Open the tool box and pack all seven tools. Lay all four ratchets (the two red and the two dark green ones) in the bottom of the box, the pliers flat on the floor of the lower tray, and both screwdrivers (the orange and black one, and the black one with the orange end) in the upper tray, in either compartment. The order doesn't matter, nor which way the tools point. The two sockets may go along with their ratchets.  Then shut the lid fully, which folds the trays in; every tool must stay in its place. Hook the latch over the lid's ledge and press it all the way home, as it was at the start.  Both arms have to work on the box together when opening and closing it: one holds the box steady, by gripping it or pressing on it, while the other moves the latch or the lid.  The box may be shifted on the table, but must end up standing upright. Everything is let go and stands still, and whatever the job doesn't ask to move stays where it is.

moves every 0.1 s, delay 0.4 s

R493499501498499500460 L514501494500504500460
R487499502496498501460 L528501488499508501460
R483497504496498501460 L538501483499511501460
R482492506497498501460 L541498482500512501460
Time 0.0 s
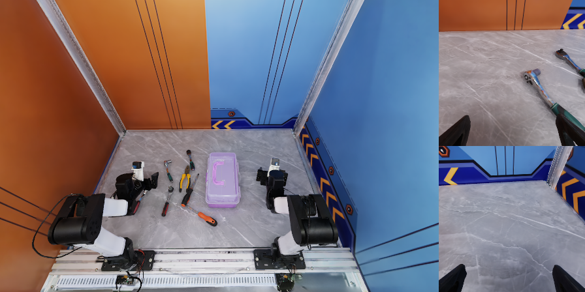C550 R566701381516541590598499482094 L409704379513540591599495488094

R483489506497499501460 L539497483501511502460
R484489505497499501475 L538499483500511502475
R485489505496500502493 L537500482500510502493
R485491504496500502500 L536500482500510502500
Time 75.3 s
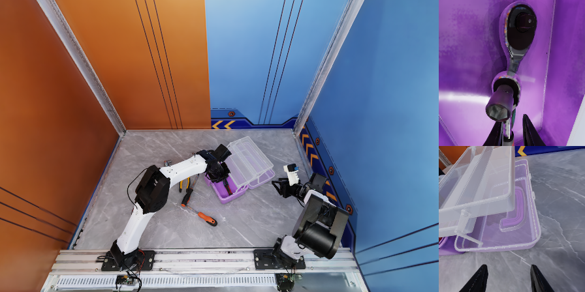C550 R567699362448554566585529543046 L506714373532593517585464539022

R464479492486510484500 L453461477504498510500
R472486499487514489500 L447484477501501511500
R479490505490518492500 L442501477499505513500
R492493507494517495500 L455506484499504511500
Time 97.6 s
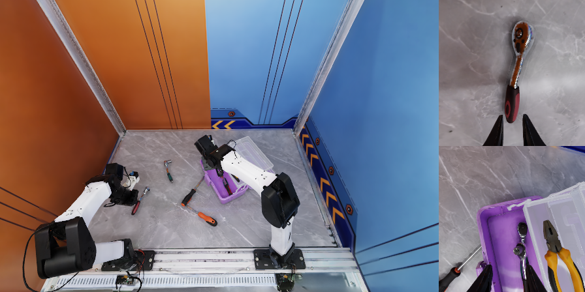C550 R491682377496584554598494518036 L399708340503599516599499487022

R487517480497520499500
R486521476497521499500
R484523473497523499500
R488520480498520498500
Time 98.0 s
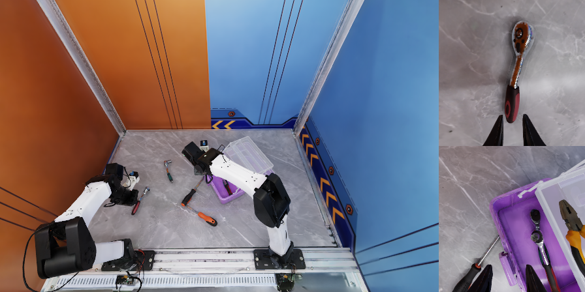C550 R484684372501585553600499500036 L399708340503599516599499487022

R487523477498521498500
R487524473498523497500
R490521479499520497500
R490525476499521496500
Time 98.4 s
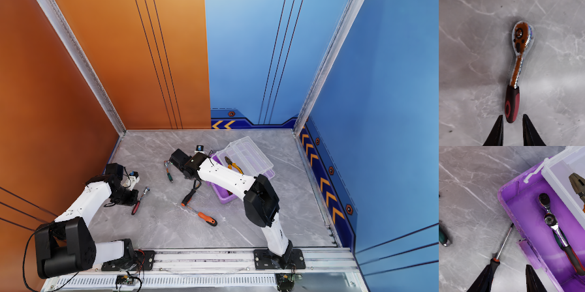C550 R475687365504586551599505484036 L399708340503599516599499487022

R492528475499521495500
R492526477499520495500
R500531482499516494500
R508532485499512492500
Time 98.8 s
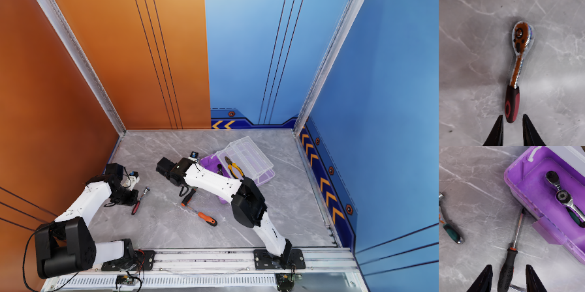C550 R467690358508586550594510469036 L399708340503599516599499487022

R510531490499509491500
R511532493499507490500
R511533493499506490500
R511530493499505490500
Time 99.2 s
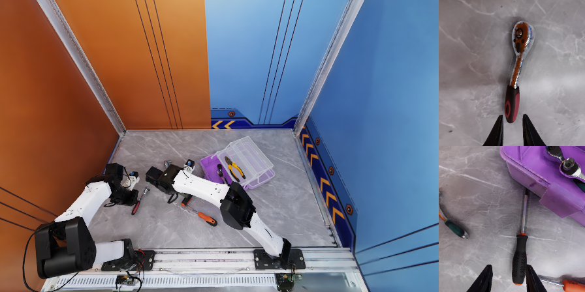C550 R461694353511587549589514456036 L399708340503599516599499487022

R510528494499504491500
R508528494499503491500
R508529493499503490500
R509528492499502490500
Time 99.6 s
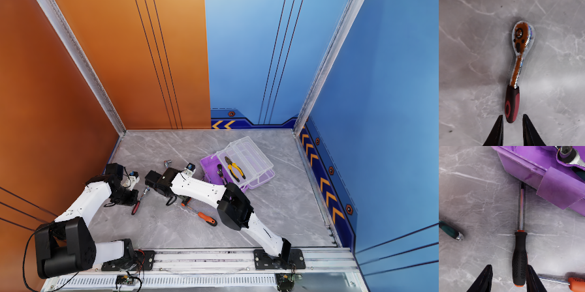C550 R461698353513587548586514451036 L399708340503599516599499487022

R510526493499502490500
R511522494499502490500
R510519495499502490500
R511518495499501490500
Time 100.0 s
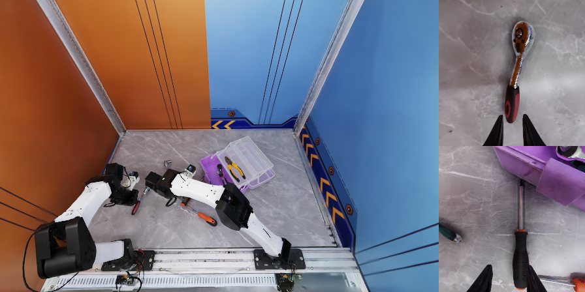C550 R460701353514587548585515449036 L399708340503599516599499487022

R511518495499501490500
R511516495499501490500
R511516495499501490500
R511516495499501490500
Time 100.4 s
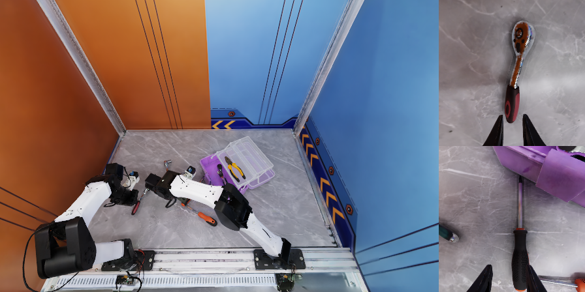C550 R460702352514587547584514448036 L399708340503599516599499487022

R511516495499501490500
R511516495499501490500
R510514495499501491500
R508508496499500494500
R505500499500500497500
R504497500
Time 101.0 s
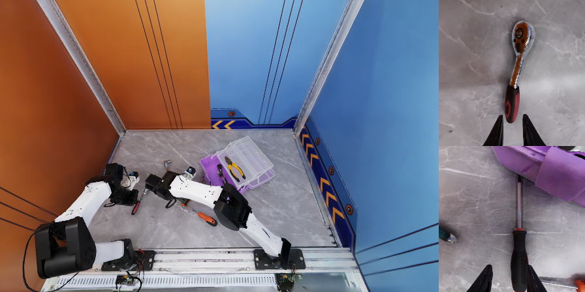C550 R461704352517587547585512448036 L399708340503599516599499487022

R504497500
R504497500
R504497499
R503497499
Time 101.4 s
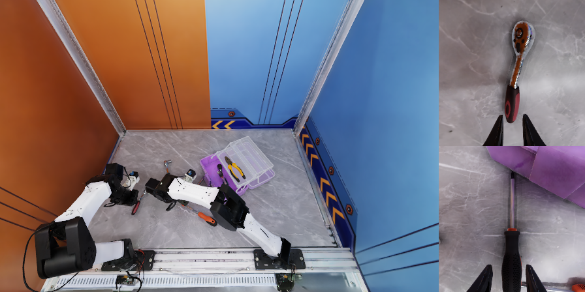C550 R462707351521586547585508448036 L399708340503599516599499487022

R503497499
R503497499
R503497499
R502497500
R502497500
R502497500
R502497500
R503509503500501499506
R503519505500501499506
R503522505
R503526506
R503525509
R504522511
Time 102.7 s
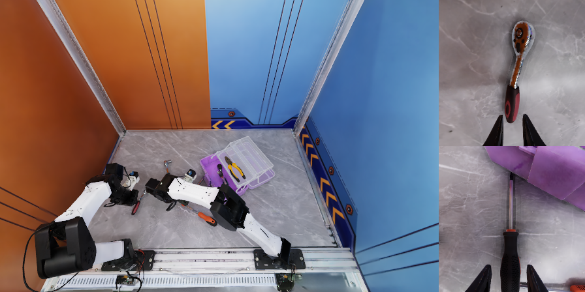C550 R462707351521586547585507448041 L399708340503599516599499487022

R504517510
R503515509
R503514507
R504515507
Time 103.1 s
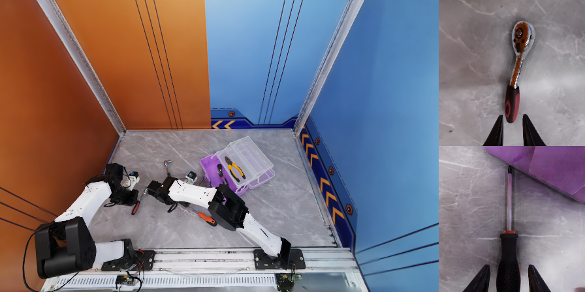C550 R463713352522586547585507447042 L399708340503599516599499487022

R505516507
R505515508
R505515508
R505513506
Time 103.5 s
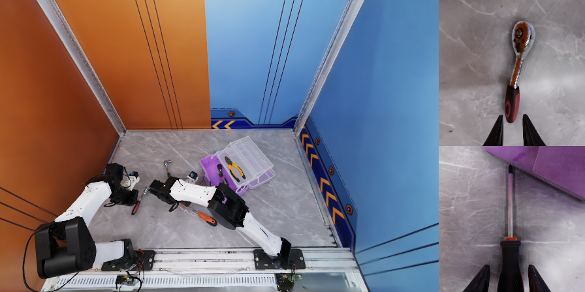C550 R463716354521586547584508447042 L399708340503599516599499487022

R504510504
R503508503
R503508503
R504508502
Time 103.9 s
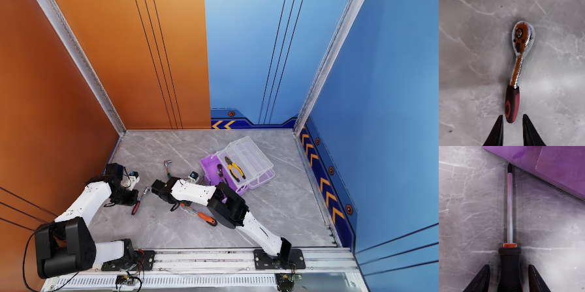C550 R464718355521586547584508447042 L399708340503599516599499487022

R504508502
R504508502
R504507502
R504507502
R503506502
R503505502
R503505502
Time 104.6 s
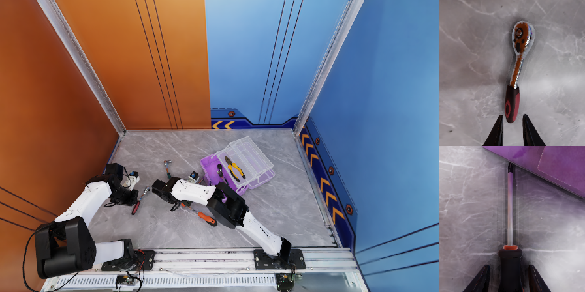C550 R464718355521586547584508447042 L399708340503599516599499487022

R503505502
R503505502
R503505502
R503505502
R502504501
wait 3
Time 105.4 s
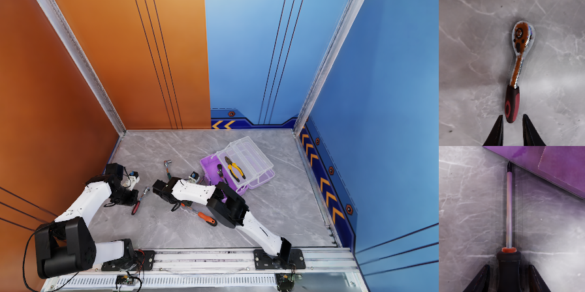C550 R465720356522586547585507447042 L399708340503599516599499487022

R500501500500500500460 L500511501500505500520
R500501500500500501460 L500523503500511500520
R500500499500500500476 L500530504500511500511
R500500499500501500476 L500529505501510500500
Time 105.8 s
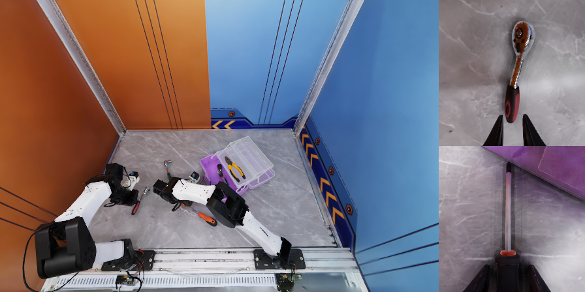C550 R465720356522586547585507447042 L399708340503599516599499487022

R500500499500501501476 L501524510504507499500
L501522512505505499500
R497487497 L501515510504503499500
R493474494 L501507508504502499500
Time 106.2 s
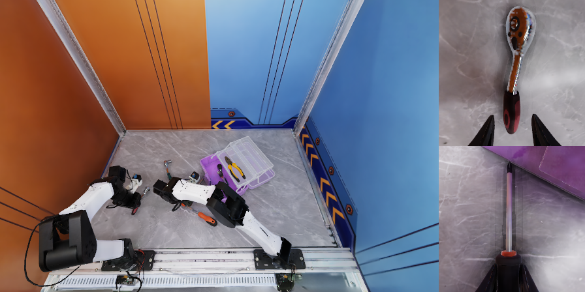C550 R465720356522585547585507448025 L400716339504599512598499480041

R492459492 L501501507504502499500
R491448490 L501502503
R496455489 L502502501
R501455487499500499490 L502502500
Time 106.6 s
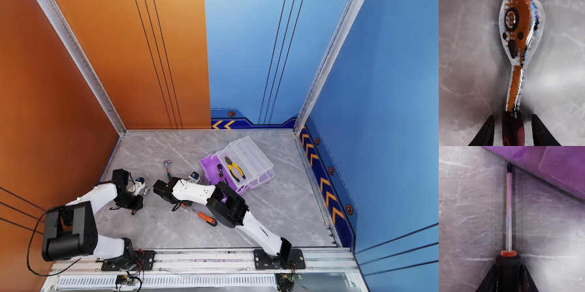C550 R465719356523585547585506448025 L399721341504599514597500477041

R504454487 L502502500
R504456489 L502501500
R511456494499496500490 L503502500
R520460496498492498490 L503502500
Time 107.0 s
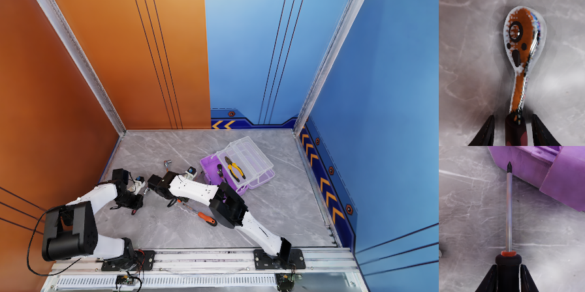C550 R462707355521585547585508448025 L399721341503599515597500477041

R523457498498490499490 L502501500
R525446505499487503490 L502501500
R528443512500485506490 L502502500
R529449513499483506490 L502501500
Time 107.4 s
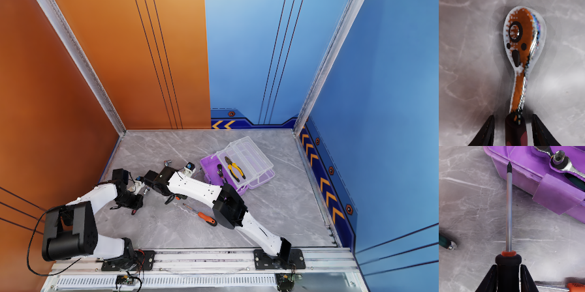C550 R464700354523585546587503450025 L399721341503599515597500477041

R526455515499481506490 L502502500
R523459515499479507490 L502501500
R520463513499479506490 L502501500
R521463513499478507490 L502501500
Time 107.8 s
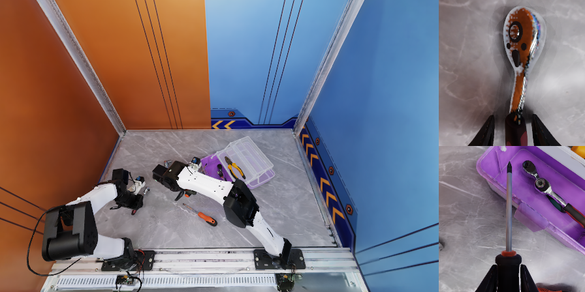C550 R476690357521586547592499460025 L399721341503599515597500477041

R521463515500477508490 L502502500
R520465513500478508490 L502502500
R521467515502478508490 L502501500
R521469516503476508490 L502502500
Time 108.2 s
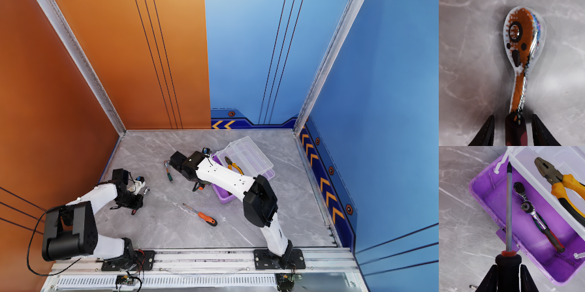C550 R487683362515588545597496475025 L399721341503599515597500477041

R520472515503477508490 L502501500
R521473517504476508490 L502502500
R519474518505476509490 L502501500
R519476517506475509490 L502502500
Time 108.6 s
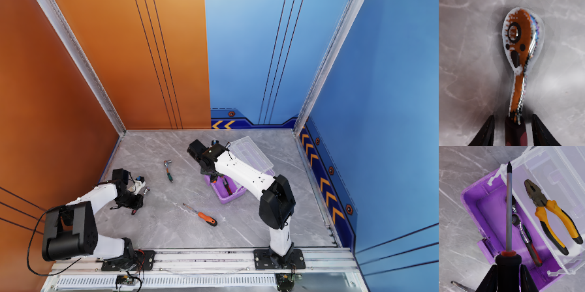C550 R499680367508590543600495492025 L399721342504599515597500476041

R519478519507475509490 L502501500
R519479520508475509490 L502501500
R519479521509475509490 L502501500
R519480522510475509490 L502502500
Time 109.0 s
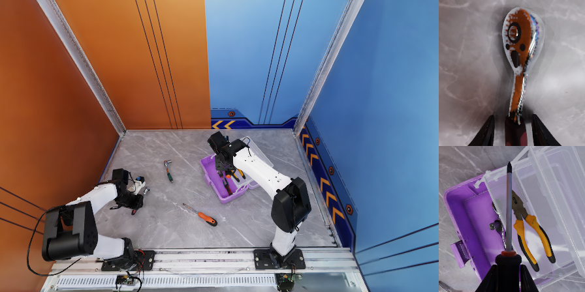C550 R512679373501591541600496508025 L399721342504599515597500476041

R518481522511475509490 L502501500
R515481521512475509490 L502501500
R510487520512479508490 L502501500
R503492518511483508490 L502501500
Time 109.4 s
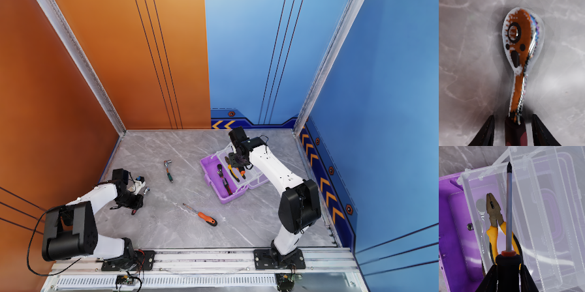C550 R526682378493592538597498524025 L399721342504599515597500476041

R498496516511487508490 L502502500
R492492514510490508490 L502501500
R490493514509492508490 L502502499
R488493514509494507490 L502502500
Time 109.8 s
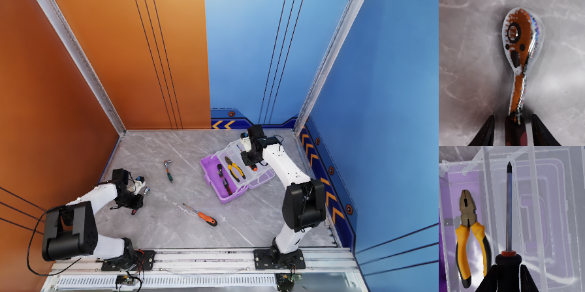C550 R536685383486592538593499538025 L399721342504599515597500476041

R489496513508495507490 L502502499
R490495511507496507490 L502501499
R489493511507496507490 L502501500
R489495509506497507490 L502501500
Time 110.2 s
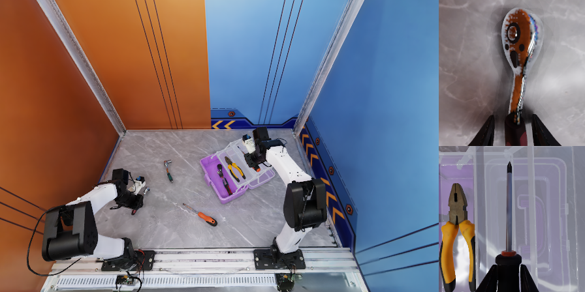C550 R538688384483591539591499542025 L399721342504599515597500476041

R489497508506497507490 L502501500
R489499507505497506490 L502501500
R490500505504497506490 L502501500
R490499504503497506490 L502501499
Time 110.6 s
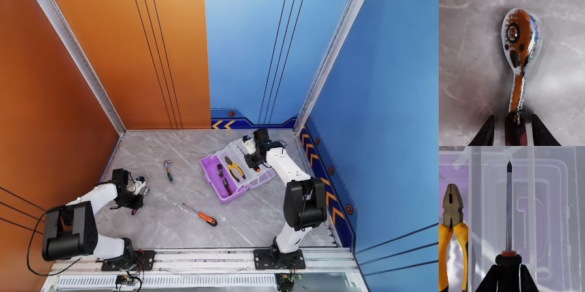C550 R538690385482590540590499543025 L399721342504599515597500476041

R490498502502497505490 L502501500
R490498501501497505490 L502501500
R491498501501497505490 L502502499
R491498501501497505490 L502501499
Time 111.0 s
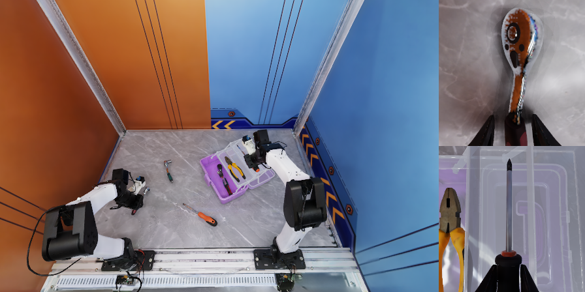C550 R538691387481588543590499543025 L399721342504599515597500476041

R491498501501497505490 L502501499
R491498501501497505490 L502502499
R491498501501497505490 L502502499
R491498501501497504490 L502501499
R491498500501497504490 L502501499
R493498500501498503490 L502501500
R494498500 L502502499
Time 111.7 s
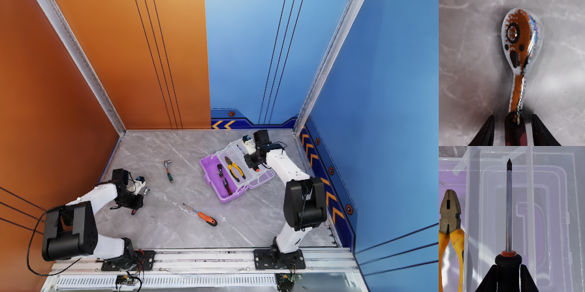C550 R538691387480588543590499543025 L399721342504599516597500476041

R495498500 L502502499
R496498499 L502501499
R496498499 L502501499
R496498499 L502501499
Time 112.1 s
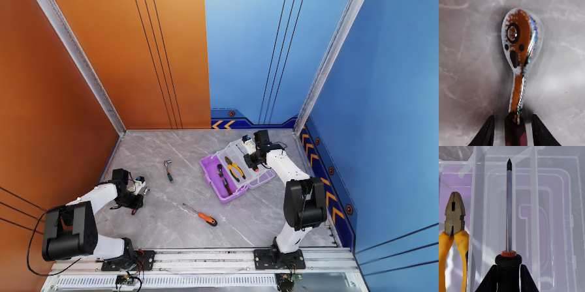C550 R537691387477587544590501545025 L399721342504599515597500476041

R496498499 L502501499
R496498499 L502501499
R497498499 L502502499
R498498499 L502502499
R498498499 L502502499
R498498499 L502501499
R498498499 L502501499
R498498499 L502501499
R498498499 L502502499
R498498499 L502501499
R499498500500500500514 L502501499500500499460
R499498500500500500510 L502501499500500499460
R496484497500500500509 L501502498499500499481
R492470495 L501501498499500499481
R489460494 L501501498499500499481
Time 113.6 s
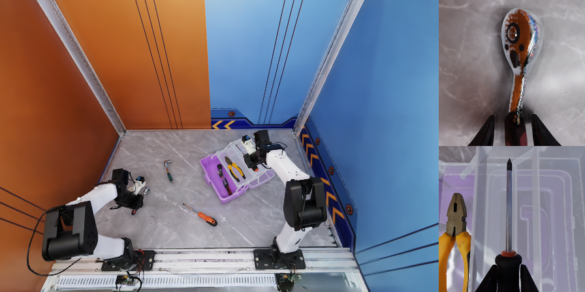C550 R536691387476587544589502545025 L399721342504599516597500476021

R502455491499500499500 L501501498
R519457487497501498500 L501501497
R527463485495502497500 L501502497
R537467486495501496500 L501491497
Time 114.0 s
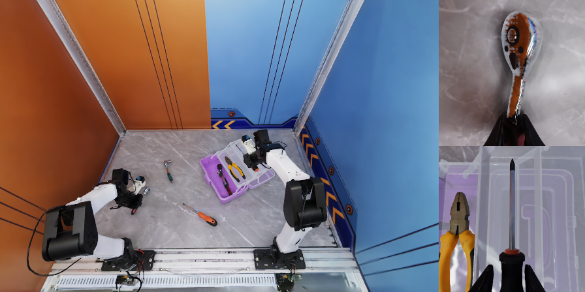C550 R535689386476588542589502546034 L399721342504599516597500476021

R542471488496500495500 L501480496
R546475488495499495500 L501470495
R535481490496499495500 L499469499
R519487493497498496500 L504461504502498501490
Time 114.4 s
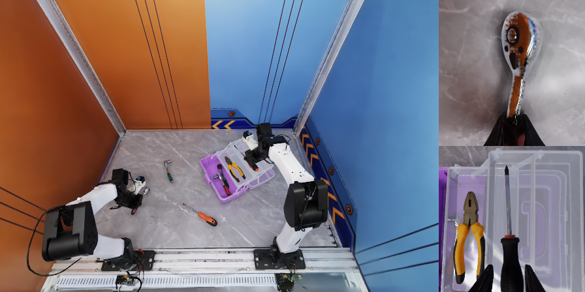C550 R540681384477590537589504545034 L400721342504599516597500475021

R506493495498497497500 L511457504502496500490
R502495497499498498500 L512458503501495500490
R502493500 L522462505502492500490
R502492502 L529468504501489499490
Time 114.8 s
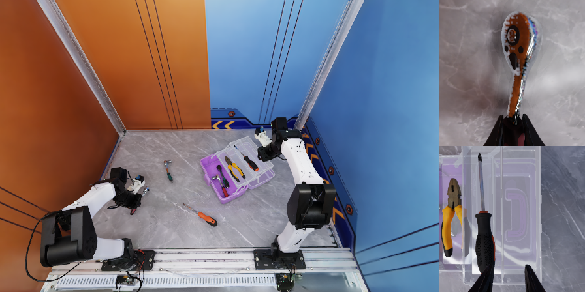C550 R552675381481592534590503543034 L401716340506599514597498475020

R501492502 L535470504501488499490
R502492502 L535469508502485499490
R502492502 L534469511503483499490
R502492502 L534470512503482499490
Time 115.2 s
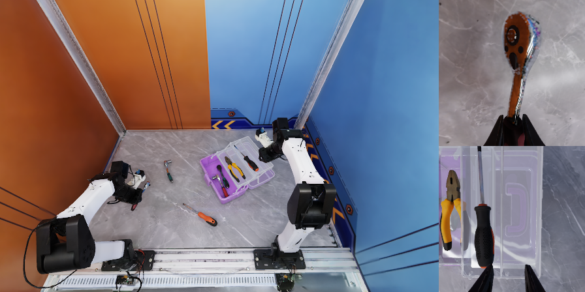C550 R552676380481593531589503545034 L408707342508599515597496477020

R502492502 L534473511502482500490
R502492502 L534476511502481500490
R502492502 L534477512502481500490
R501494502 L534477513503481500490
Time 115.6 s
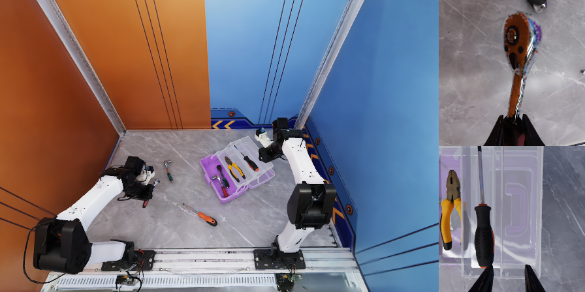C550 R552676380481593531589503545034 L422700343511598515598491485020

R501497501 L535477514503482500490
L536478514504482500490
L536480514504482500490
L536481515504482499490
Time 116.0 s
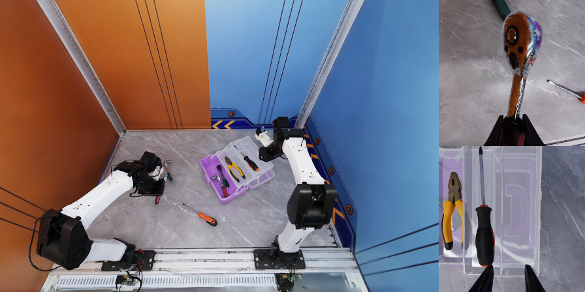C550 R552674381481593532589503545034 L436695345512598515599489496020

L536482515504483499490
L537483516505483499490
L539484515505483499490
L539485515505484499490
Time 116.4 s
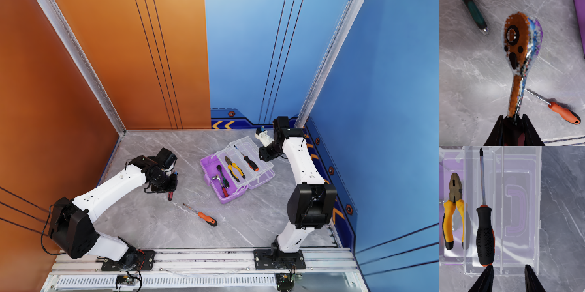C550 R552674380481593532589503545034 L450692347512598515599486507020

L539486516505484499490
L538487516505484499490
L538488515505484499490
L539489515505485499490
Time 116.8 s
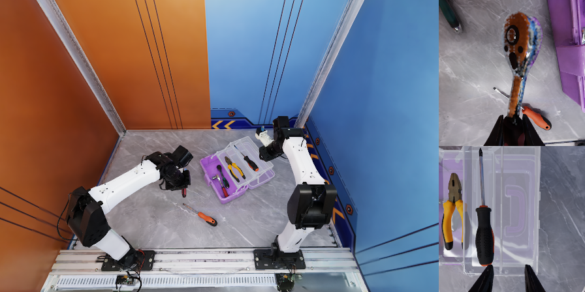C550 R552674381481593532589502545034 L464691350513598516597484518020

L539489515505485499490
L539490515505485499490
L538492514505486500490
L538494514504486500490
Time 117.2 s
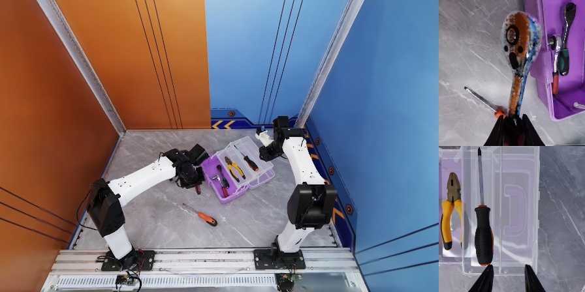C550 R552674381482593533589502545034 L479690353514597517594481528020

L536495513504487500490
L528506513502489502490
L520517511499491504490
L510516509499493505490
